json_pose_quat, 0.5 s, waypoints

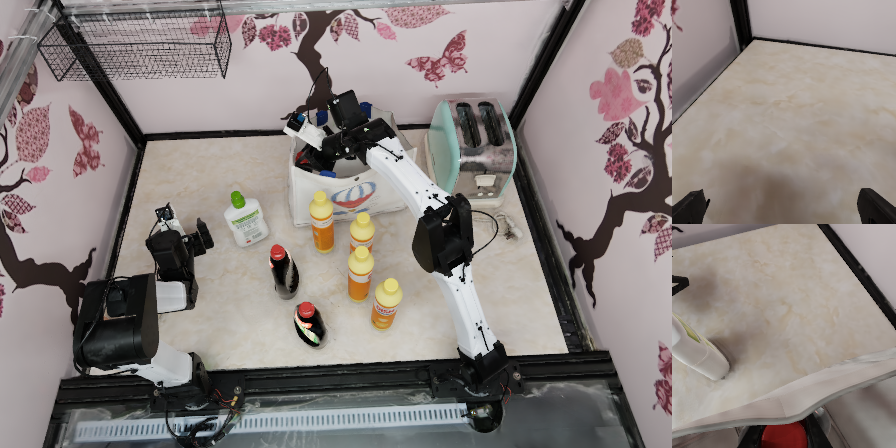R 490 60 196, 25 74 -63, 94 -33 -2, 22. L 377 375 84, 88 27 -38, 29 -96 -2, 89. Camera -136 -8 962, 50 -1 -87, -4 -100 -2
{"right": {"position": [0.490, 0.060, 0.196], "rotation": [0.257, -0.738, -0.519, -0.348], "gripper": 0.022}, "left": {"position": [0.377, 0.375, 0.084], "rotation": [0.088, -0.823, -0.115, -0.550], "gripper": 0.089}}

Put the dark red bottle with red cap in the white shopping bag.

{"right": {"position": [0.487, 0.053, 0.192], "rotation": [0.247, -0.749, -0.515, -0.334], "gripper": 0.042}, "left": {"position": [0.377, 0.375, 0.083], "rotation": [0.087, -0.822, -0.114, -0.551]}}
